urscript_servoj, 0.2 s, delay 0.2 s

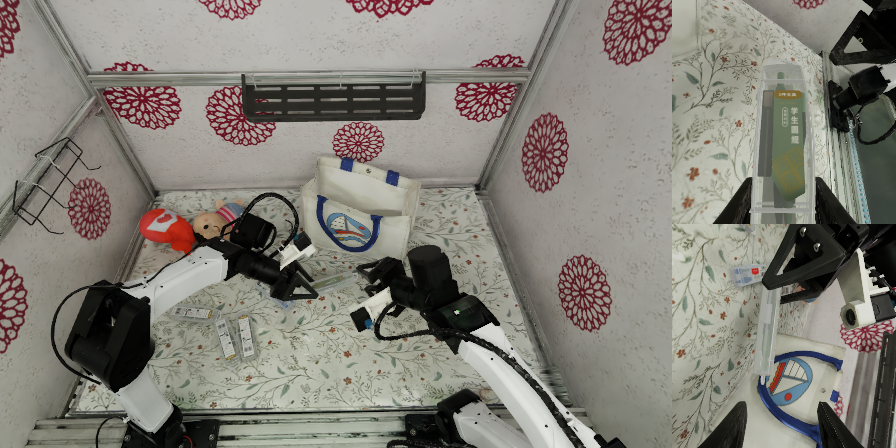R joints 23 54 46 -27 -22 -97, 256 -125 231, 57 64 -52, 42 31 85, 52. L joints -29 101 70 -33 56 23, 273 -1 165, -17 -85 -50, -86 -12 50, 40. Camera -128 -56 892, 63 -1 -77, -2 -100 -1
servoj([0.3938, 0.9487, 0.7966, -0.4724, -0.3853, -1.6940]) # right
rq_move(112) # right
servoj([-0.5008, 1.7555, 1.2220, -0.5723, 0.9793, 0.3943]) # left
rq_move(144) # left

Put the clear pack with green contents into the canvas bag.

servoj([0.3997, 0.9621, 0.7796, -0.4388, -0.3675, -1.7044]) # right
rq_move(113) # right
servoj([-0.4920, 1.7323, 1.2152, -0.5111, 1.0427, 0.4359]) # left
rq_move(255) # left
